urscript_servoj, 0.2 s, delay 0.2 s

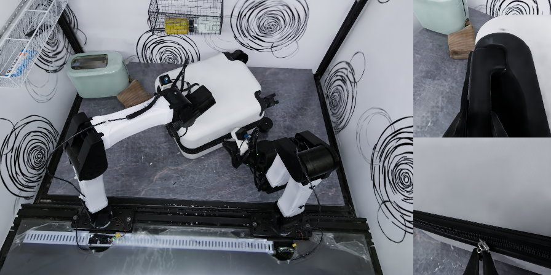R joints 21 101 8 76 -28 -2, 278 -114 83, 62 75 -25, 75 -65 -11, 6. L joints -50 107 93 -63 -51 -73, 349 95 212, 68 39 -62, 49 -87 -1, 28. Camera -176 -43 894, 51 0 -86, 3 -100 2
servoj([0.3689, 1.7586, 0.1379, 1.3276, -0.4971, -0.0351]) # right
rq_move(239) # right
servoj([-0.8734, 1.8607, 1.6169, -1.1047, -0.8881, -1.2727]) # left
rq_move(176) # left

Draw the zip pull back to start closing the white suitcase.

servoj([0.3653, 1.7784, 0.1357, 1.3793, -0.4021, -0.1013]) # right
rq_move(249) # right
servoj([-0.8728, 1.8726, 1.6232, -1.1198, -0.8805, -1.2726]) # left
rq_move(193) # left
